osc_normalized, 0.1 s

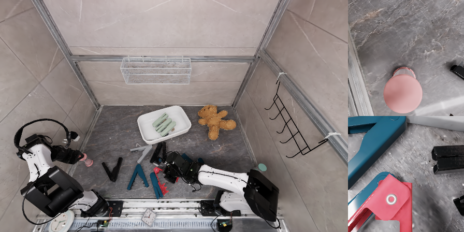R 162 -10 88, 26 61 -75, 92 -39 0, 9. L 230 469 151, 40 -12 -91, -27 -96 1, 67. Camera -114 -56 884, 65 -1 -76, -1 -100 1

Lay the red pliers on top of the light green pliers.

[0.000, 0.000, -0.012, -0.003, 0.003, -0.001, 1.00, 0.000, 0.000, 0.000, 0.000, 0.000, 0.000, -0.47]
